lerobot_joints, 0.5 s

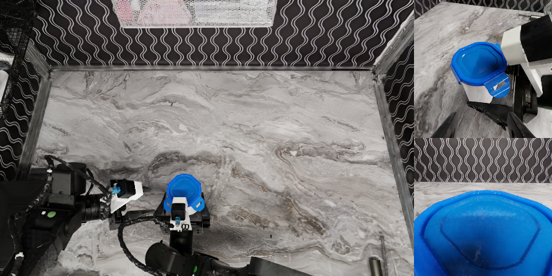R joints 73 119 56 37 71 25, 277 57 93, 99 0 -15, 0 -100 0, 92. L joints -5 70 41 -27 57 51, 253 140 157, 22 -86 -46, -97 -26 2, 53. Camera 79 -23 911, 41 2 -91, 1 -100 -2
{"right_j1.pos": 73.0, "right_j2.pos": 119.4, "right_j3.pos": 55.6, "right_j4.pos": 36.9, "right_j5.pos": 71.0, "right_j6.pos": 25.3, "right_grip.pos": 99, "left_j1.pos": -4.6, "left_j2.pos": 70.4, "left_j3.pos": 40.9, "left_j4.pos": -27.4, "left_j5.pos": 57.2, "left_j6.pos": 51.2, "left_grip.pos": 57}

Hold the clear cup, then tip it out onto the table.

{"right_j1.pos": 73.0, "right_j2.pos": 119.3, "right_j3.pos": 55.1, "right_j4.pos": 37.1, "right_j5.pos": 71.0, "right_j6.pos": 25.2, "right_grip.pos": 57, "left_j1.pos": -4.6, "left_j2.pos": 70.4, "left_j3.pos": 40.9, "left_j4.pos": -27.4, "left_j5.pos": 57.1, "left_j6.pos": 51.2, "left_grip.pos": 57}
